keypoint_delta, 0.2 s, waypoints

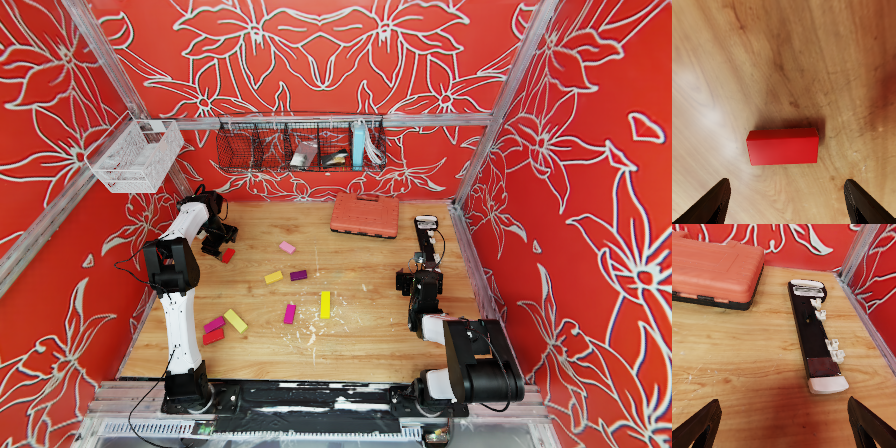R 249 813 470, 18 44 88, 98 -15 -12, 93. L -425 846 594, 0 100 1, 35 -1 94, 80. Camera 899, -2 77 64, 100 2 0

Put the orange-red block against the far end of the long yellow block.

R500500500 L491498502499501502505499491
